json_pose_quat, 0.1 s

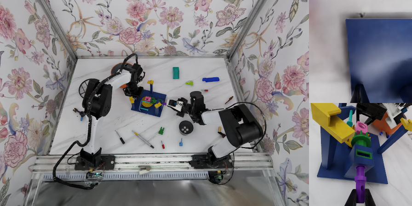R 305 -96 69, 45 77 -46, 88 -28 39, 11. L 386 106 22, -1 -11 -99, -30 -95 11, 0. Camera -159 4 903, 50 -1 -87, -1 -100 0
{"right": {"position": [0.305, -0.096, 0.069], "rotation": [0.150, -0.625, -0.580, -0.499], "gripper": 0.011}, "left": {"position": [0.386, 0.106, 0.022], "rotation": [0.054, 0.987, -0.151, 0.002], "gripper": 0.000}}

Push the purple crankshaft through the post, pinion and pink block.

{"right": {"position": [0.309, -0.088, 0.069], "rotation": [0.149, -0.627, -0.578, -0.501], "gripper": 0.000}, "left": {"position": [0.388, 0.106, -0.008], "rotation": [0.051, 0.987, -0.152, -0.006]}}
